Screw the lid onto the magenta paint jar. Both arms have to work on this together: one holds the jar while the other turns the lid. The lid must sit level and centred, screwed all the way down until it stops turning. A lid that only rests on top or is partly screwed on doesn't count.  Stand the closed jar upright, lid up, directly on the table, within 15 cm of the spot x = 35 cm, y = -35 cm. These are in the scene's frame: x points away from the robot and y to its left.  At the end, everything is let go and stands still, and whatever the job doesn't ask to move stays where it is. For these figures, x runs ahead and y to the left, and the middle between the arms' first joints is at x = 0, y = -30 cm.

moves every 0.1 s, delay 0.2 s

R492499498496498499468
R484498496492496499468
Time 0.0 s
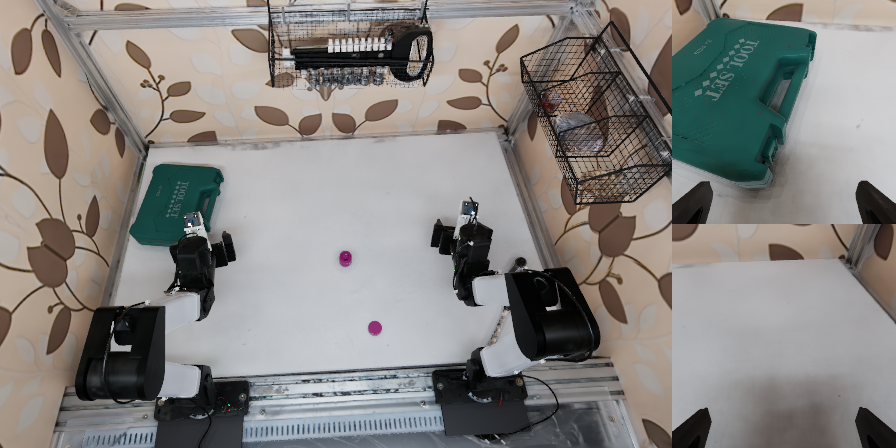C559 R578724382515541590599496485094 L417723375480549585598505521094

R472494494487493498482
R464489494484490497500
R462492491480490496500
R463500486476491495500
R465506481473491494500
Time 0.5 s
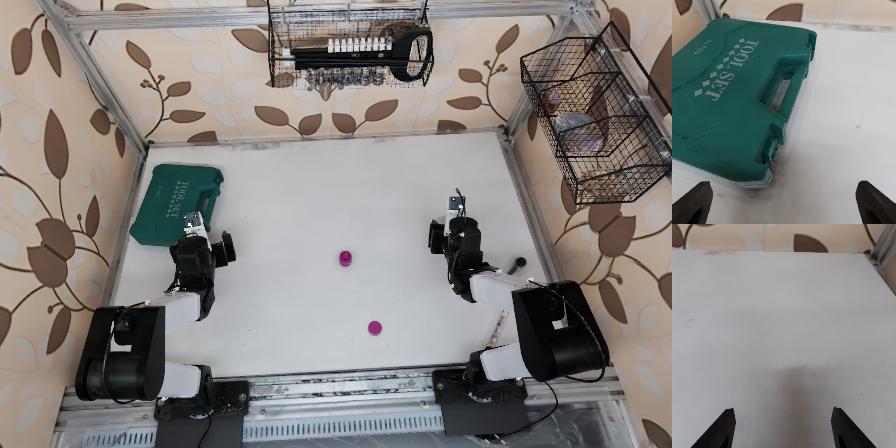C559 R568721382507550586600494496062 L417723375480549585598505521094

R465507479472491494500
R467505478473492494500
R466505478473492493500
R466509477472491493500
R467510476471491493500
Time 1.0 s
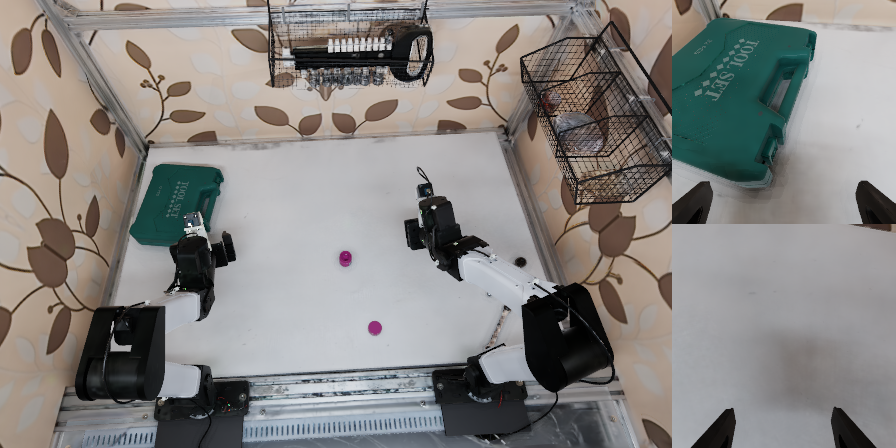C559 R551716379498570572598489514062 L417723375480549585598505521094

R467510476471490493500
R465510475472490493500
R464513475472489494500
R465516474472489494500
R470517475473490494500
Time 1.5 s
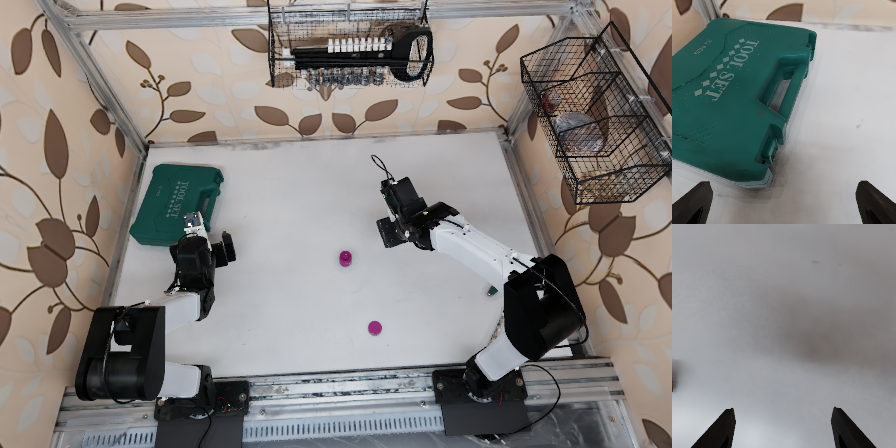C559 R535716375495587548594488531062 L417723375480549585598505521094

R473517475475491494500
R478515477478492495500
R481513478481492495500
R485511481483493496500
R487509483485494496500
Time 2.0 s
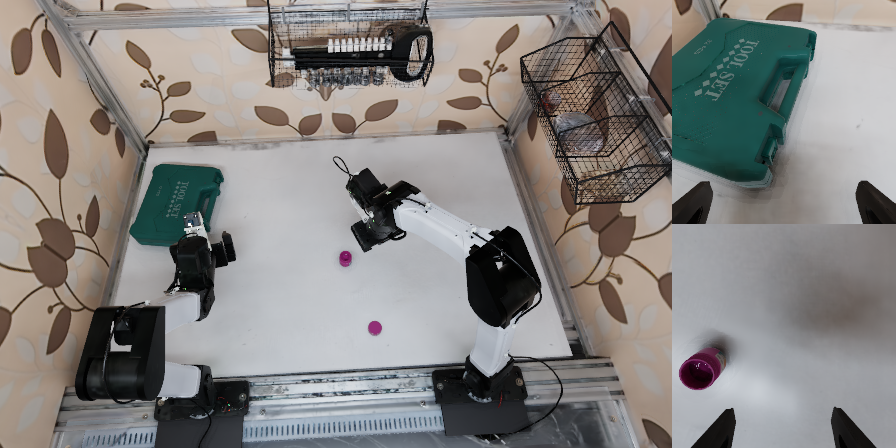C559 R522721370496597524589493545062 L417723375480549585598505521094

R490508485487494496500
R492508485489495496500
R493507486490495496500
R494507487490495497500
R494506488491495497500
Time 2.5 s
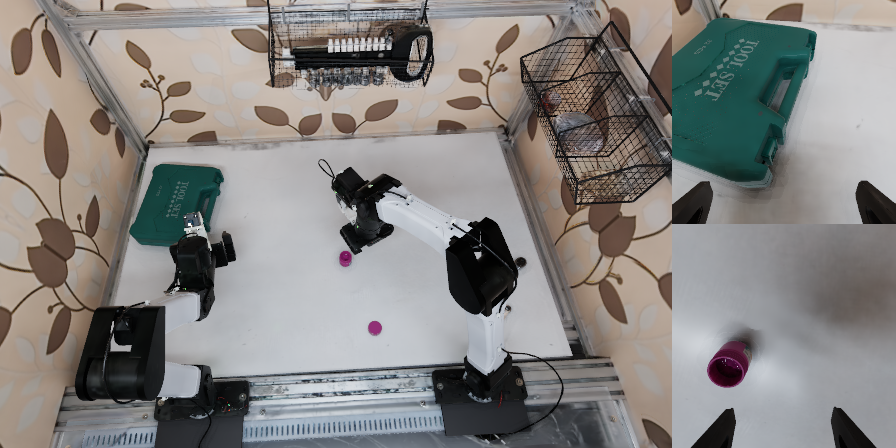C559 R517723368498599512586496550062 L417723375480549585598505521094

R494506488491495497500
R494506488491495497500
R493506488491495497500
R497505489493496497500
R499504489494496497500
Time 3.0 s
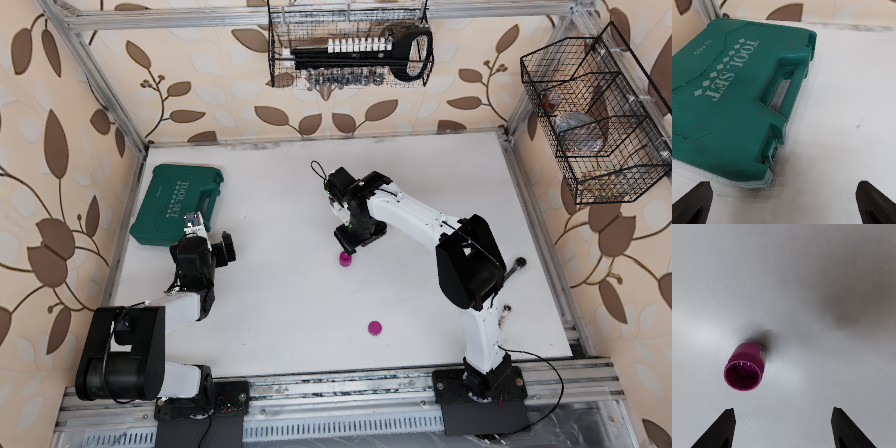C559 R513724367498600506585499553062 L417723375480549585598505521094

R501504490495497497500
R501503491495497497500
R501503492495497498500
R501503492496498498500
R501503493496498498500
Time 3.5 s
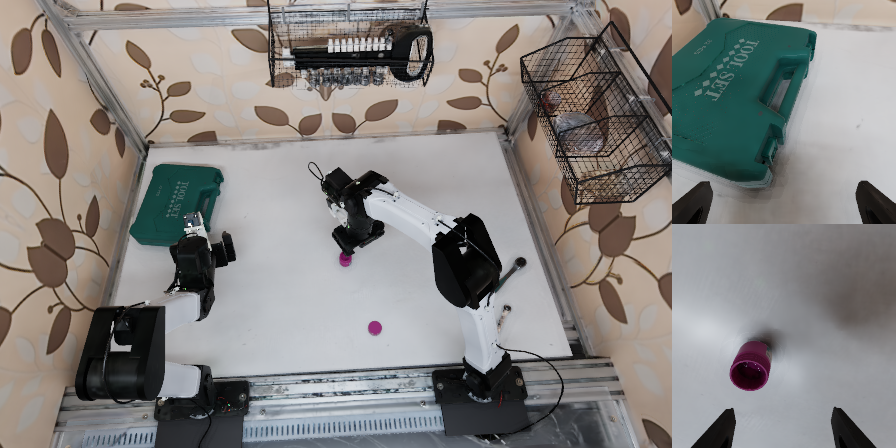C559 R513725366498600504584499554062 L417723375480549585598505521094

R501503494497499498500
R501502497
hold
hold
hold
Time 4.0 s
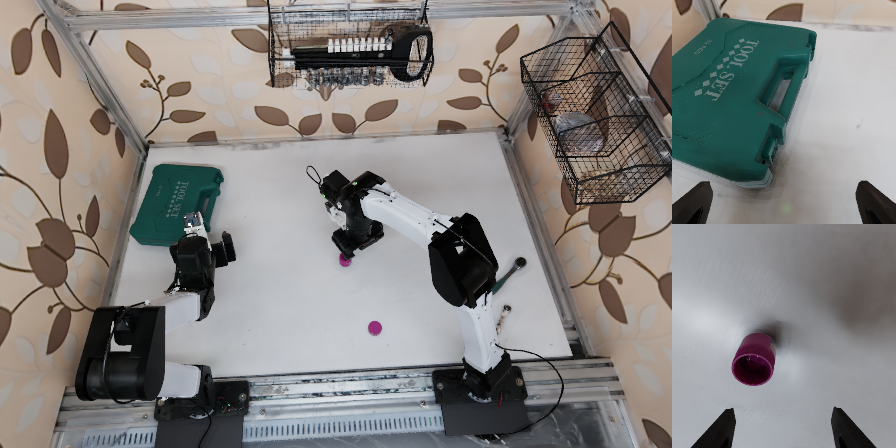C559 R513726364501600500583499556062 L417723375480549585598505521094

hold
R495501501
R491503500
R486505500
R484507499
R485509499
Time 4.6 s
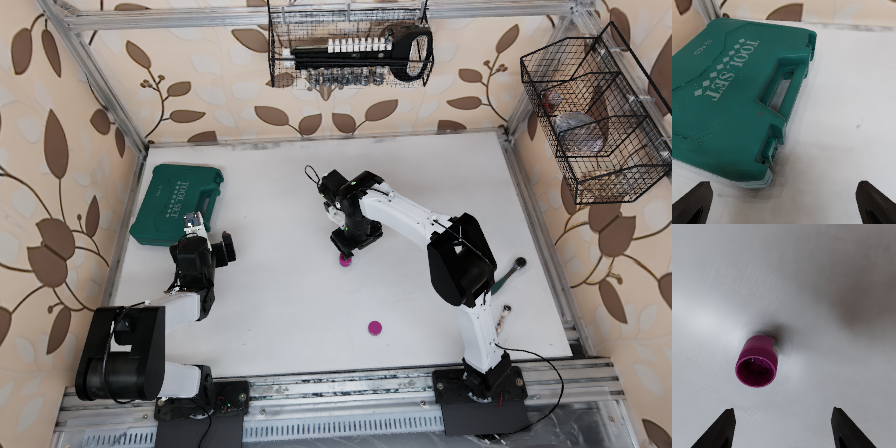C559 R511726364501600500582499557062 L417723375480549585598505521094

R489510499
R493510500
R495510501
R496510502
R496510502
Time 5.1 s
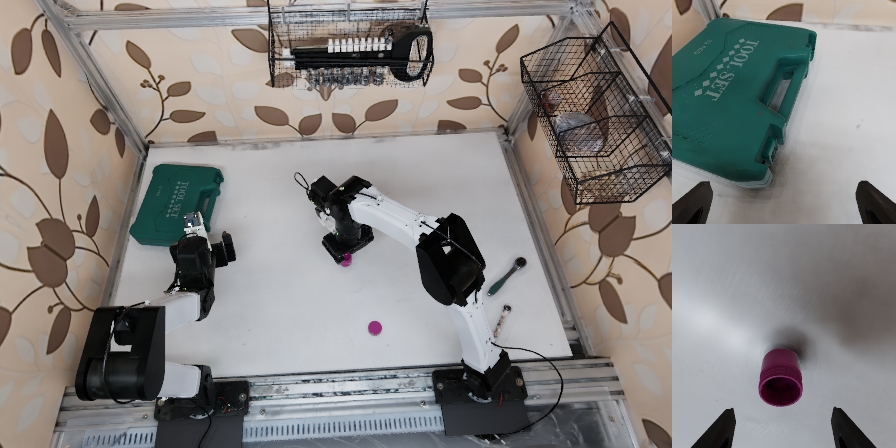C559 R507729363502600499582499558062 L417723375480549585598505521094

R498512501
R499515499
R500516498
R500515498
R499512499
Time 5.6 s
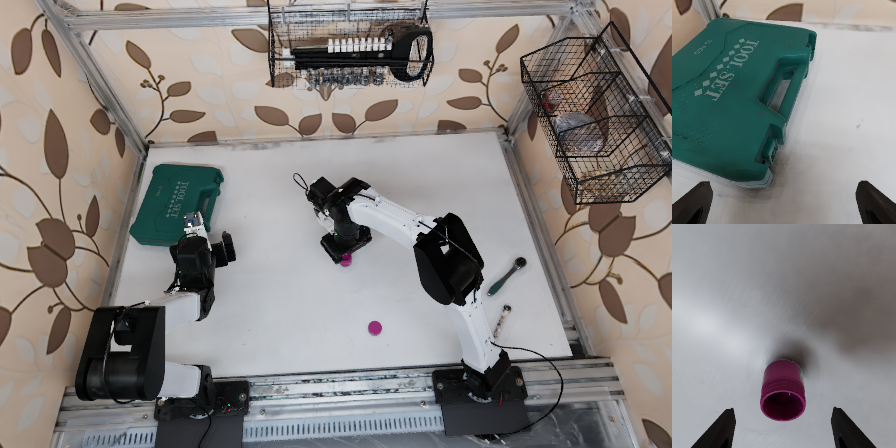C559 R506731364500600500582499557062 L417723375480549585598505521094

R499509499
R499508499
R500507498
R500507498
R501507498
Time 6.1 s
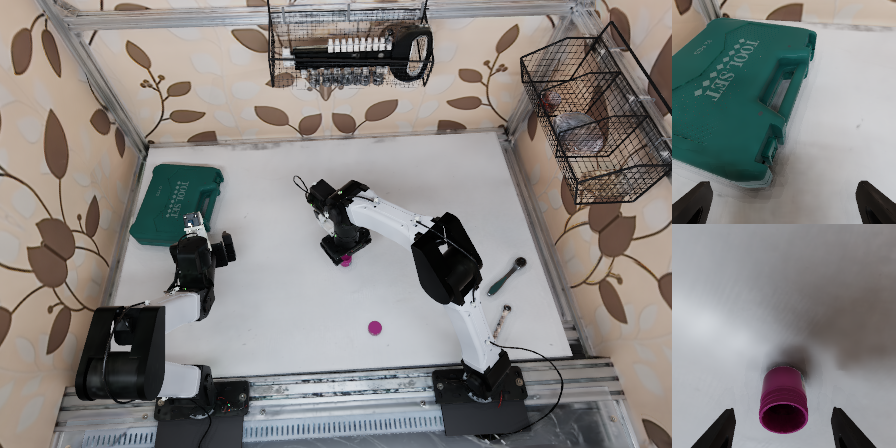C559 R506732364500600500582499557062 L417723375480549585598505521094

R501505498
R500503499
hold
hold
hold
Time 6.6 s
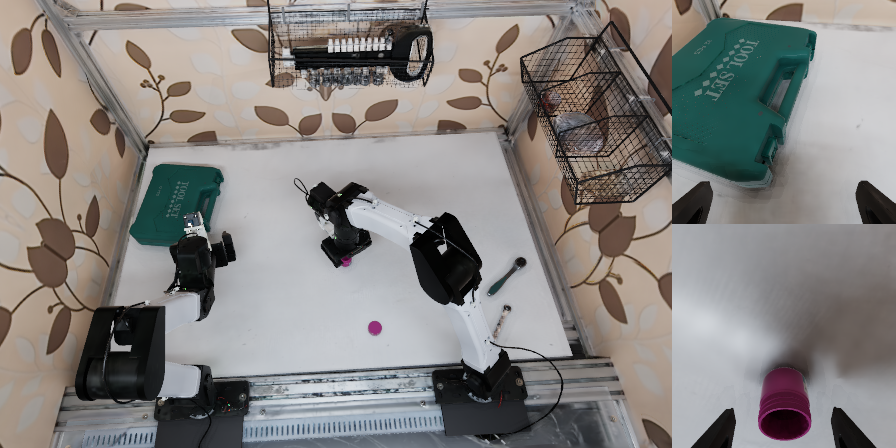C559 R506734363501600500583499556062 L417723375480549585598505521094

hold
hold
hold
R501500500500499500460 L508497500501502500494
R501500500500499500460 L516493500503504499494
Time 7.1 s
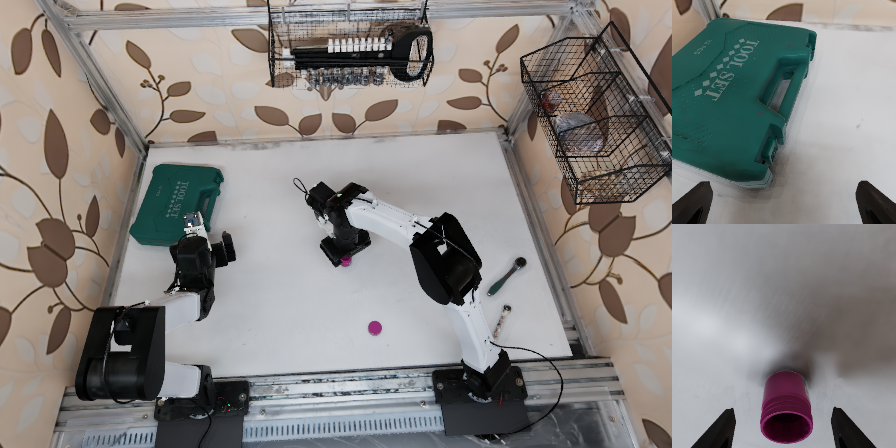C559 R506734364500600500583499556062 L417723375480549585598505521094

R501500500500499500460 L527487500505507499500
R501500500500500500473 L535482499507509498500
R501500500500500500474 L539476500510510497500
R501500500500500500474 L539473500511509496500
R504487500 L538473501511508496500
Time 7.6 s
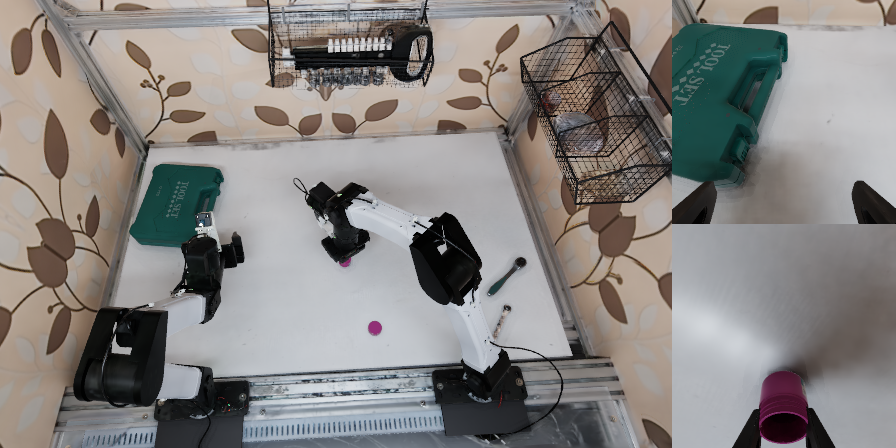C559 R506734364501600500583499556027 L426721375488548587599504511089

R508473500501500501490 L537472501512508496500
R513460500502500501490 L532473502511507496500
R517447501503499502490 L528473502511505496500
R518435504505499504490 L525473503510504496500
R514443506506500504490 L517476504509502496500
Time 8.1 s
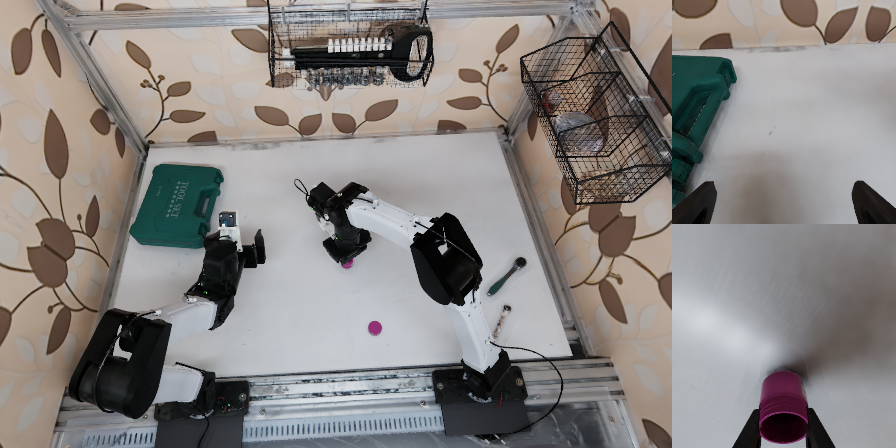C559 R507732362502600498583499556027 L442716375503540591600502496089

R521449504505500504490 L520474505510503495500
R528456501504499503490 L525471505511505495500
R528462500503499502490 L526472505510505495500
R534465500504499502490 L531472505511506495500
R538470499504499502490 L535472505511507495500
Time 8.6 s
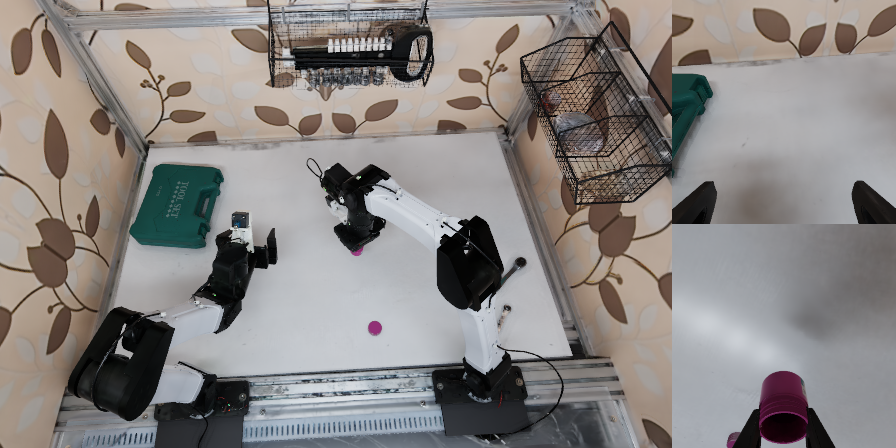C559 R514718364499600502583500556027 L451712375511534593599501488089

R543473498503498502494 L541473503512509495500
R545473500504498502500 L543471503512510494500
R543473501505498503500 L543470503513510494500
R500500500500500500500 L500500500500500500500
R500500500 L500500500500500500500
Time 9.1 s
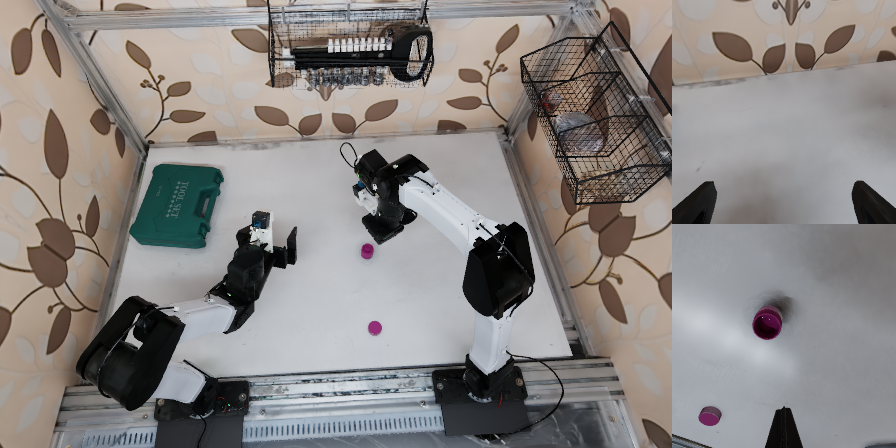C559 R530711366498600504584499554000 L466708374524527593597499475089

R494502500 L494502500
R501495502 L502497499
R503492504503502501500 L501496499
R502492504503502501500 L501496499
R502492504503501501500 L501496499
